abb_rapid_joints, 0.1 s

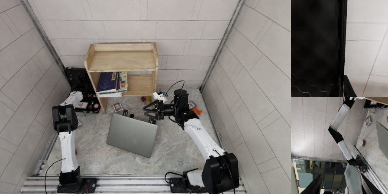R joints 14 77 62 -6 -75 59, 279 -72 332, 1 99 -11, 17 -11 -98, 59. L joints 8 142 119 19 7 -89, 717 367 235, 100 -2 -8, 8 -1 100, 5. Camera -120 -64 909, 65 -1 -76, 0 -100 0
T_ROB_R: MoveAbsJ [14.1,76.9,61.6,-6.2,-75.3,58.9], vmax, fine, tool0;
T_ROB_R: g_MoveTo 59.2;
T_ROB_L: MoveAbsJ [8.2,141.7,119.0,18.9,7.2,-89.2], vmax, fine, tool0;
T_ROB_L: g_MoveTo 4.7;

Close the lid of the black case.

T_ROB_R: g_MoveTo 59.5;
T_ROB_L: MoveAbsJ [9.1,133.1,101.5,30.4,8.8,-89.8], vmax, fine, tool0;
T_ROB_L: g_MoveTo 0.0;
